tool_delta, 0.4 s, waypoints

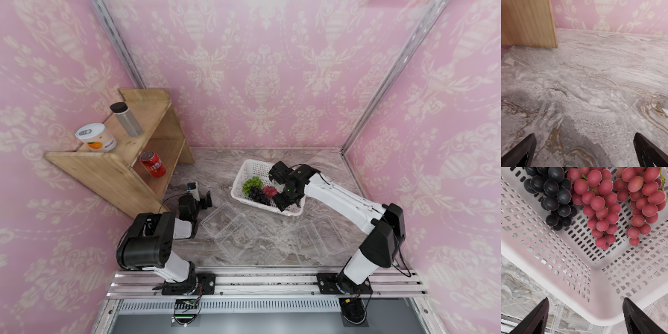R 153 650 335, 1 98 17, 84 -10 53, 73. L -262 739 426, -4 40 91, 100 -3 6, 95. Camera 798, 0 77 63, 100 0 0

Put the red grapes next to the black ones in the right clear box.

R594531536513494467505 L500500500
